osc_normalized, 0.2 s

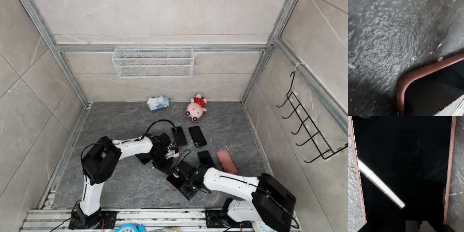R 128 -135 25, 10 12 -99, 73 -68 0, 61. L 210 -32 17, -37 -41 -83, -54 -64 55, 8. Camera -117 -57 888, 64 -1 -77, -1 -100 0

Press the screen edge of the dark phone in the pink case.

[0.005, 0.004, -0.004, 0.000, 0.000, 0.000, -0.30, -0.001, -0.005, -0.002, -0.003, 0.000, 0.000, 1.00]
